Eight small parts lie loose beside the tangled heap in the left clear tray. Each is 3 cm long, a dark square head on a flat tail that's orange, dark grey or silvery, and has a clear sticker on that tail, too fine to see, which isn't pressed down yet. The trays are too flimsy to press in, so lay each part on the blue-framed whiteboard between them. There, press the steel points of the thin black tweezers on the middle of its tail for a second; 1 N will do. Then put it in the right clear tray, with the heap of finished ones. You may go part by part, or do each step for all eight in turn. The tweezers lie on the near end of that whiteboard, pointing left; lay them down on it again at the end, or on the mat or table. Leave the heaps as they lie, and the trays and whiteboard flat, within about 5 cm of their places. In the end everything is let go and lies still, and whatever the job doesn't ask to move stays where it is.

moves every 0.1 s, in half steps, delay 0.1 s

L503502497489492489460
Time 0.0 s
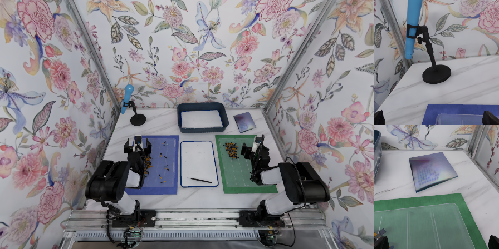C551 R602699376522529593598491480094 L434686376479505598595524520094

L506504496480484481460
L512506492473476471460
L511514489466472466466
L512544477456468464475
L512560466451464467492
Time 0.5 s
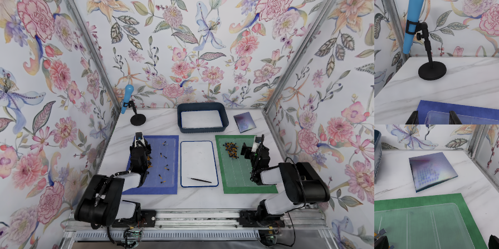C551 R602699376522529593598491480094 L439683376473518595596510525022

L521564455451464467500
L526560448453462467500
L529554441455460468500
L531548437457460469500
L530550432458458470500
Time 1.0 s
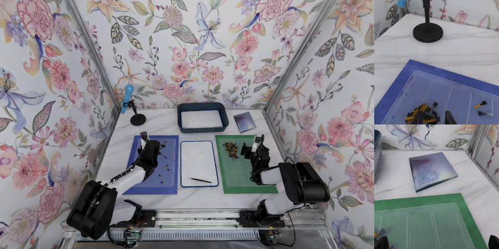C551 R602699376522529593598491480094 L450690370469548582593497537021

L530554428456458471500
L529554425457458473500
L531548426457458473500
L534544428460460472500
L540544426458462472500
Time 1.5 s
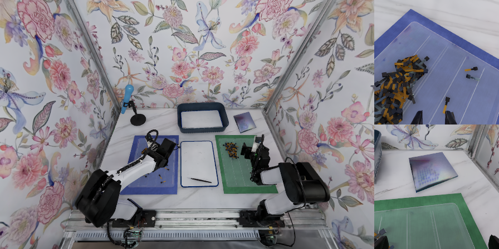C551 R602699376522529593598491480094 L461697361467572561582490556021

L540538424458464470500
L544534425457464469500
L543524427457466469500
L542516431458468472500
L526512442465474481500
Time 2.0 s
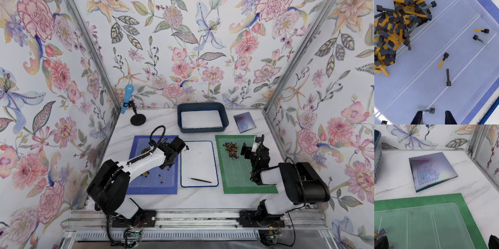C551 R602699376522529593598491480094 L472702352477589539568486572021

L520514446464476483500
L516518450464476483500
L511516457469480487500
L509514463469482485500
L505514467471482486500
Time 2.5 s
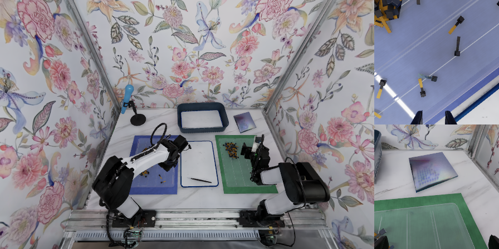C551 R602699376522529593598491480094 L478705346487596523558489581021

L503514471471482486500
L503512473474484489500
L500512474472484488500
L499514476470482488500
L497516477469480485500
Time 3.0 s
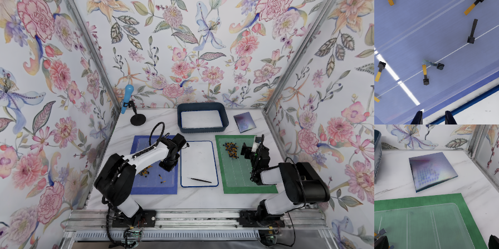C551 R602699376522529593598491480094 L480707345497599511550492586021

L496512479474484489500
L496504479480490496500
L495500481485494500500
L492500482488496504500
L490500483490496504500
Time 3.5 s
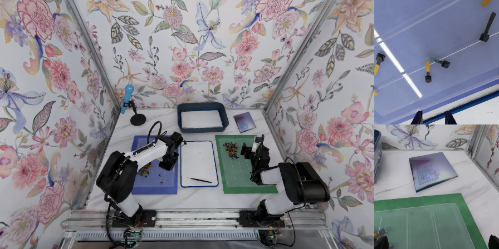C551 R602699376522529593598491480094 L481709344503600504545495589021

L488500482489496506500
L489500485490496504500
L491500490492498503500
L492500492
L495500496
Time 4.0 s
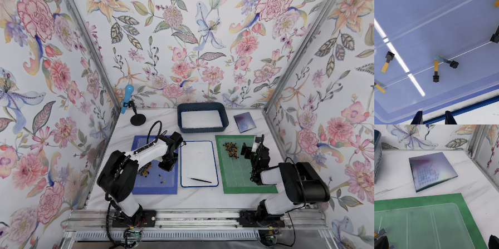C551 R602699376522529593598491480094 L480709342501600500544500590021

hold
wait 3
L497514507
L493526512
L490538513
L491542511
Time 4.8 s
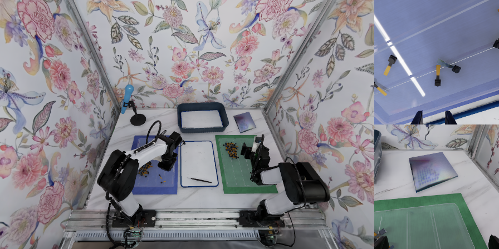C551 R602699376522529593598491480094 L479710343501600499542500591021

L492540508
L495534507502506501500
L498530504503506499500
L500530500502506501500
L498526499
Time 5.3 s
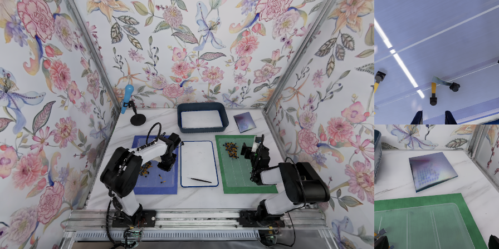C551 R602699376522529593598491480094 L478715345501600499542500591021

L498526499
L499526497
L497524497
L497520497
L497514497
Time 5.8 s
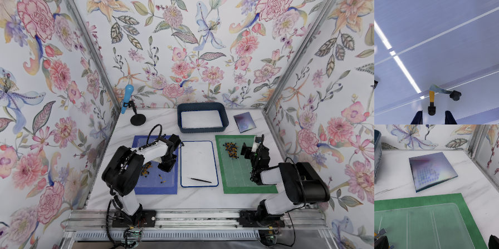C551 R602699376522529593598491480094 L478718345501600499543500591021

L497512497
L496512494
L498510495
L499506497
L498504499
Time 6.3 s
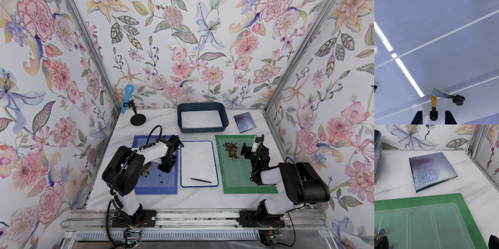C551 R602699376522529593598491480094 L478719344501600499543500590021

L498504499
hold
L500496500
L500490500
L499492502
L497496501
L497496501
L497496501
L497496501
L499496502
L500496500
L499496502
L497496501
L497496501
L499482502
L499470502
L497470501
L501472503
L503478503
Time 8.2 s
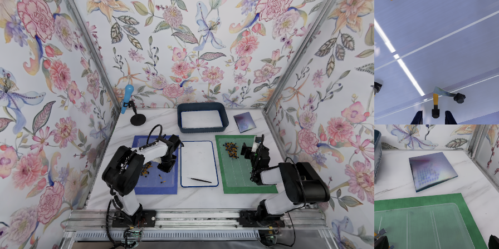C551 R602699376522529593598491480094 L477718344499600498544502590021

L505478504
L504478506
L506478507504498495500
L506482507504498495500
L505488504
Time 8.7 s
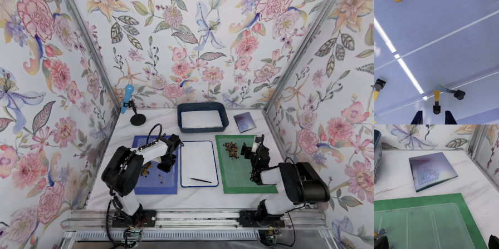C551 R602699376522529593598491480094 L477716344500600499544501590021

L503496499
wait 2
L503506499
L503510499
L503516499
L503520499
L503522499
L502526496
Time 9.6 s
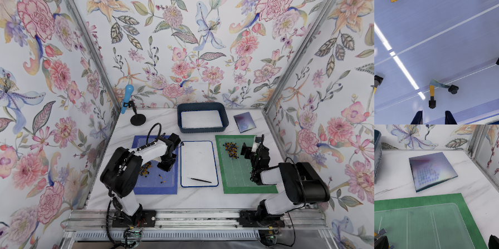C551 R602699376522529593598491480094 L478715345501600501544499590021

L500524494
L499524493
L499522493
L497522492
L498522490
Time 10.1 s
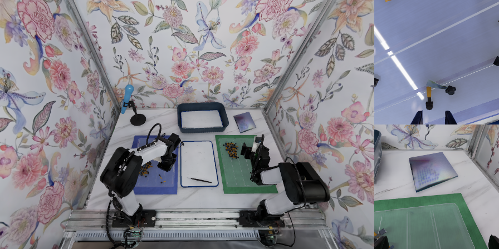C551 R602699376522529593598491480094 L478716346501600502544498590021

L498522490
L499518493
L501514498
L501508498
hold
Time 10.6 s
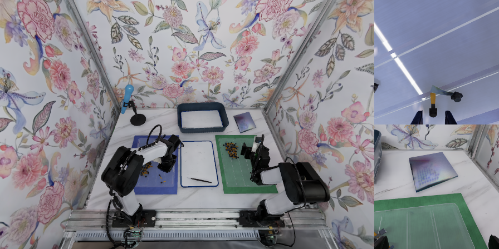C551 R602699376522529593598491480094 L478718345501600500544500590021

hold
hold
hold
L500500500500500500484
L500500500500500500484
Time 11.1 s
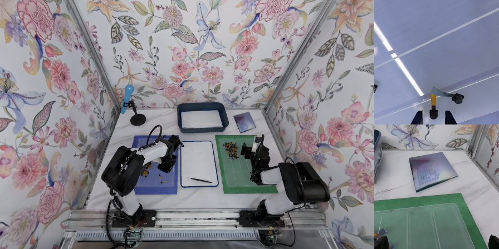C551 R602699376522529593598491480094 L478718344501600500544500590013

L500500500500500500493
hold
hold
hold
L500500500500500500506
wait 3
L500488500
L500476500
L500462500
L501448503
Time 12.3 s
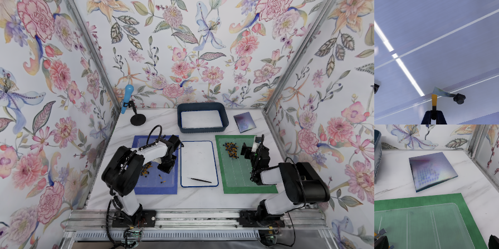C551 R602699376522529593598491480094 L477718344500600498544502590006

L518436510503506499500
L529430514505512498500
L552438522503516497500
L567452526502518501500
L565470525499516502500
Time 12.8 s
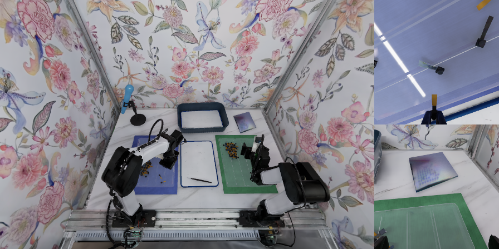C551 R602699376522529593598491480094 L484708348502600501548498587006

L566488523497514503500
L564492522496514505500
L575490529497514503500
L555490523499510502500
L554492520499508502500
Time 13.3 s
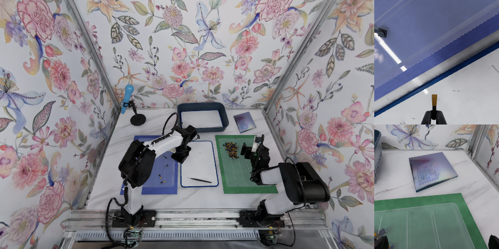C551 R602699376522529593598491480094 L500708355501600501557499582006

L556492521497508503500
L574492531497510501500
L556494521499510502500
L552498515497510503500
L550500514497510503500
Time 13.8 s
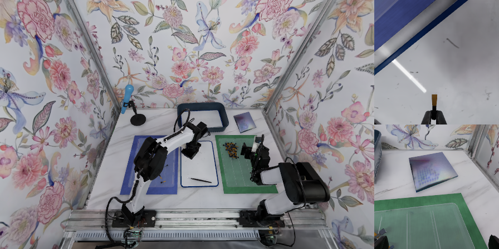C551 R602699376522529593598491480094 L511708360501600500561499579006

L560502523497512503500
L539502510497510503500
L527510503497512503500
L515514500496514505500
L519516506498516504500
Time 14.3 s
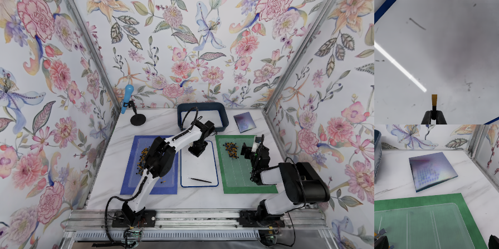C551 R602699376522529593598491480094 L520710364501600500564499577006

L516520504499514502500
L507518499499510502500
L504516500500508500500
L504518500500506500500
L503522499500506500500
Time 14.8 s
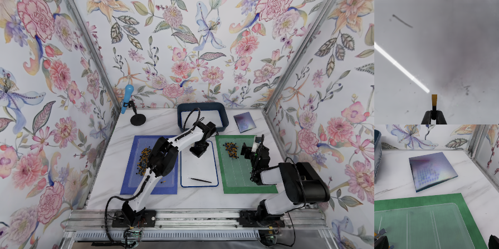C551 R602699376522529593598491480094 L521713364500600499567500574006

L504524500500506500500
L504526500500506500500
L504518500
L504514500
L504510500
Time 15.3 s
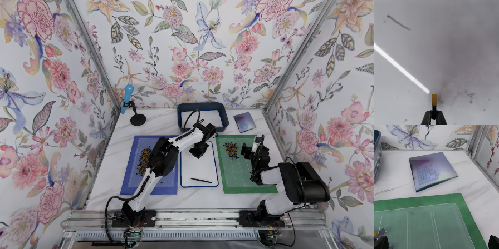C551 R602699376522529593598491480094 L521716364501600499567500574006

L504508500
L503508499
L503508499
L503508499
L503504499
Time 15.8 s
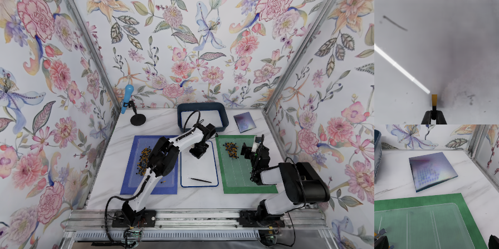C551 R602699376522529593598491480094 L521717364500600499568500573006

hold
hold
hold
hold
L502486501500500500515
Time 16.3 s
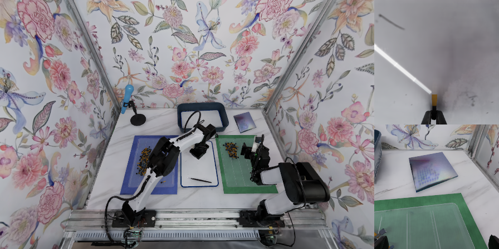C551 R602699376522529593598491480094 L521717364500600499569501573006

L502476501500500500515
L502462501500500500510
L498452499
L483454499499508502500
L467460501499518502500
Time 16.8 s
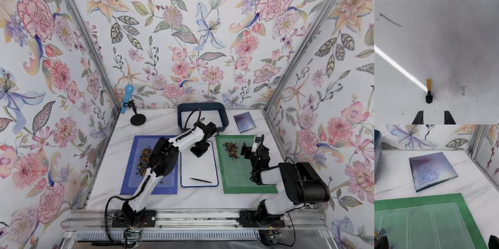C551 R602699376522529593598491480094 L522713365501600500570499572020

L438464502499524502500
L417458507500526500500
L421452513503520499500
L425450523507520494500
L424458520509520493500
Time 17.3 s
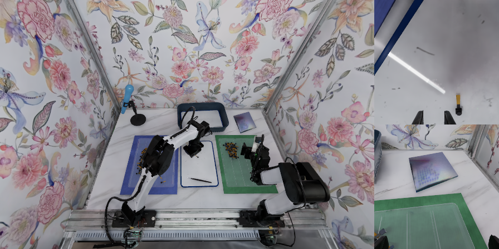C551 R602699376522529593598491480094 L510711365498600496579504562020

L413468516507522494500
L431468519509516495500
L434466524509518493500
L432468524511520494500
L416470519509522495500
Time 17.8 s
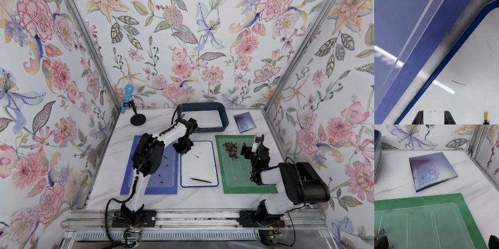C551 R602699376522529593598491480094 L496711366498600495585504553020

L431470519510516496500
L431468521511518494500
L427470519510520496500
L416472519510522496500
L430472518510516496500
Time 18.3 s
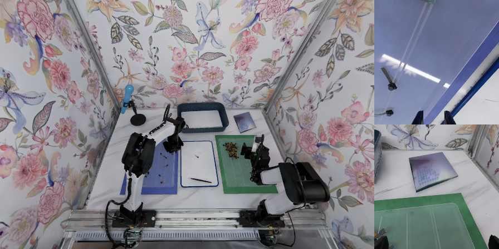C551 R602699376522529593598491480094 L480711368499600495590503544020

L437478517510518496500
L448482515510518498500
L451486514510518498500
L453484513510514498500
L462480512512512498500
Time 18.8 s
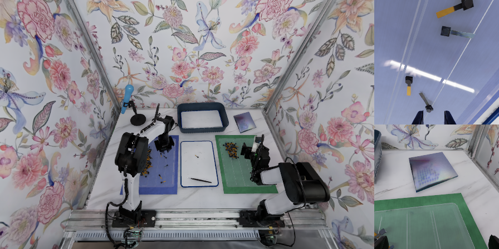C551 R602699376522529593598491480094 L470712369500600494593503535020

L471482512512512498500
L478484512512512498500
L479488513512512498500
L478488512512510498500
L478490512512510498500
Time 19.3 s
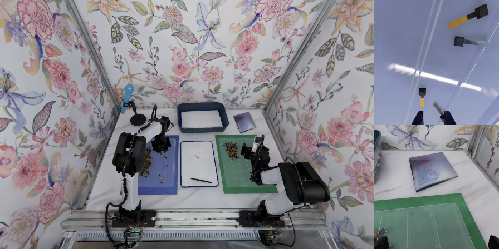C551 R602699376522529593598491480094 L467714370500600495596502528020

L479490513512508498500
L484484513512506498500
L488480512511502500500
L491476511509500499500
L491476511509498499500
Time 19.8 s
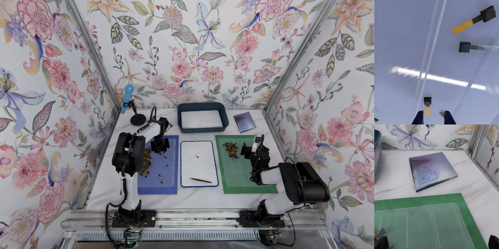C551 R602699376522529593598491480094 L465716370500600495597501523020

L489476511509498499500
L489476511509498499500
L492478510509498499500
L495482507506498500500
L497492503
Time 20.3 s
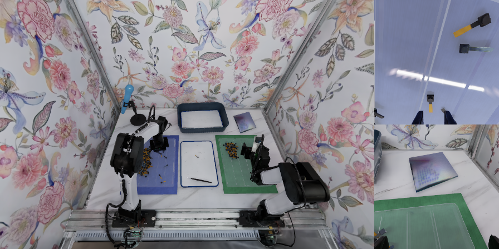C551 R602699376522529593598491480094 L464713371501600499597499524020

hold
hold
hold
hold
hold
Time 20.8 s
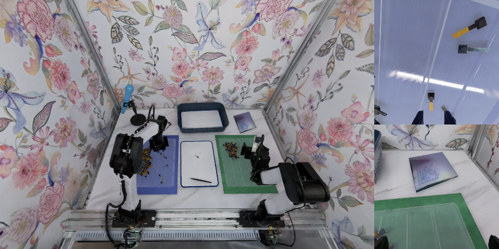C551 R602699376522529593598491480094 L464713371500600499597500524020

L496510500
L493516501
L493518501500498500500
L496522500
L500526500
L500526500
L501526498
